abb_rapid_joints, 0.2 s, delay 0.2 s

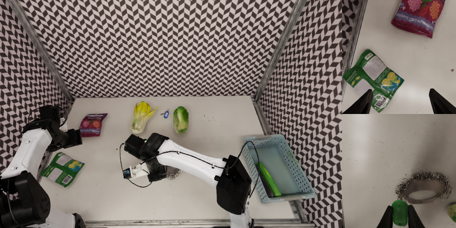R joints 59 109 98 -74 5 -46, 207 17 132, 12 3 -99, 96 27 12, 20. L joints 14 87 73 -54 -1 -3, 339 398 143, 34 11 -93, 31 -95 0, 82. Camera -109 -48 883, 64 0 -77, -1 -100 -1
T_ROB_R: MoveAbsJ [59.5,109.2,98.3,-73.6,5.0,-46.3], vmax, fine, tool0;
T_ROB_R: g_MoveTo 20.3;
T_ROB_L: MoveAbsJ [14.3,87.4,73.1,-53.7,-1.0,-3.2], vmax, fine, tool0;
T_ROB_L: g_MoveTo 81.6;

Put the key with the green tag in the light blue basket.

T_ROB_R: MoveAbsJ [50.5,96.2,87.7,-72.8,5.3,-40.6], vmax, fine, tool0;
T_ROB_R: g_MoveTo 9.8;
T_ROB_L: g_MoveTo 81.8;
